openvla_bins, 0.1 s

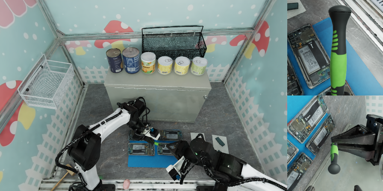R 127 247 700, -66 0 75, -49 -75 -43, 40. L 40 240 792, 62 74 28, -57 66 -49, 10. Camera 908, -3 -62 -78

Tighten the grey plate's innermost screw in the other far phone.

127 128 130 128 128 129 110 128 127 127 129 129 127 0
